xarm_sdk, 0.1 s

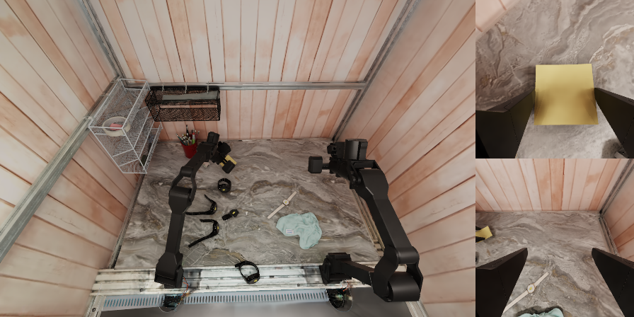R 352 -299 292, 78 3 -63, 1 -100 -3, 86. L 555 108 37, 36 -42 -83, -78 -63 -2, 70. Camera -112 57 892, 63 -1 -78, -2 -100 0
right.set_servo_cartesian([352.4, -299.1, 291.6, -177.6, -51.0, -1.1])
right.set_gripper_position(845)
left.set_servo_cartesian([555.0, 107.7, 37.2, -178.8, -33.7, -51.7])
left.set_gripper_position(692)

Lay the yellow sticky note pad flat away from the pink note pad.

left.set_servo_cartesian([517.8, 62.6, 35.2, -179.4, -33.4, -50.9])
left.set_gripper_position(505)
